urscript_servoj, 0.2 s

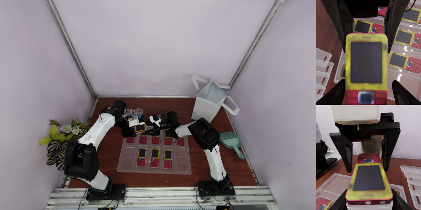R joints 35 127 67 62 -67 1, 321 101 148, -19 98 -1, 98 19 -2, 55. L joints -11 90 74 -60 26 65, 305 165 159, 12 -46 -88, -98 -18 -4, 72. Camera -127 56 903, 65 -5 -76, -4 -100 3
servoj([0.6076, 2.2228, 1.1613, 1.0738, -1.1607, 0.0235]) # right
rq_move(106) # right
servoj([-0.1976, 1.5756, 1.2905, -1.0421, 0.4467, 1.1373]) # left
rq_move(61) # left

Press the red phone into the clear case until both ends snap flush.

servoj([0.6075, 2.2216, 1.1622, 1.0761, -1.1637, 0.0253]) # right
rq_move(218) # right
servoj([-0.1989, 1.5822, 1.2835, -1.0147, 0.4458, 1.1355]) # left
rq_move(169) # left
